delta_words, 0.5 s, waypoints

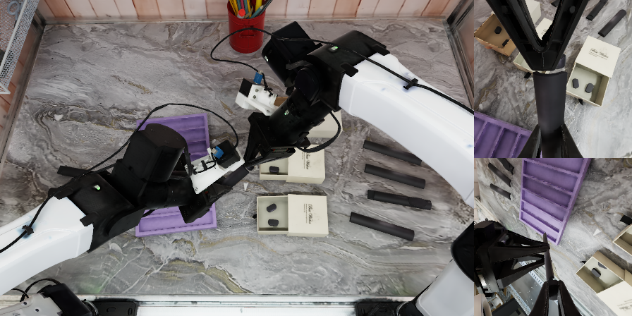R 18 530 230, -55 80 -24, 73 60 32, 11. L -35 581 201, 66 69 29, 42 -2 -91, 20. Camera 693, -1 92 40, 100 1 0

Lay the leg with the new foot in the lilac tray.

R left 7 down 9 near 3 ccw 1 close 11 L right 1 up 2 tipaway 1 close 20
